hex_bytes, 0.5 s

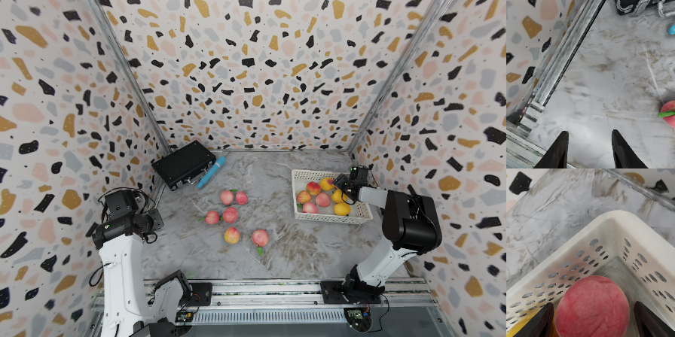R 481 738 515, 24 71 66, 74 31 -60, 77. L -359 615 253, -25 87 42, 86 -1 51, 40. Camera 790, 1 77 64, 100 -2 0

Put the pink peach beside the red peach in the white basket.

7FF80180280080080030A800800800800800800933
